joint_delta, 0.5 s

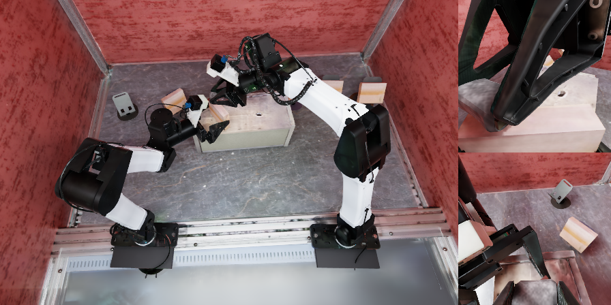R joints 35 115 104 -34 -46 -33, 359 89 244, 1 86 -50, 100 -3 -2, 35. L joints -18 89 27 58 37 3, 338 84 185, 56 -82 -6, -83 -56 -1, 87. Camera -138 35 845, 46 2 -89, 1 -100 -1

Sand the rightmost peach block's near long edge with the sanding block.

R501523521513512506465 L500500500500500500459
